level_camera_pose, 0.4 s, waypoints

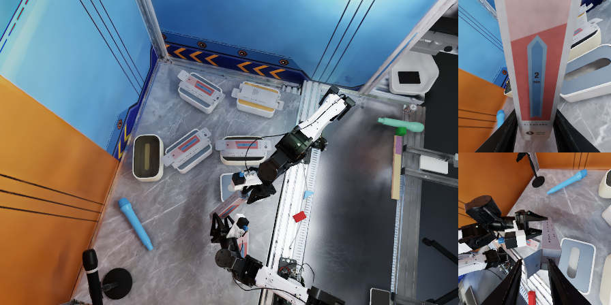R 62 1002 147, -53 66 -53, -36 39 85, 39. L -32 1124 89, -28 28 92, 76 64 4, 48. Camera 1299, 0 96 29, 100 0 0
R516751287447566447464539585039 L492781272472528592576564504048

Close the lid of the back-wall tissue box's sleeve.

R515752288447566447464539585040 L492781272472528592576564504037
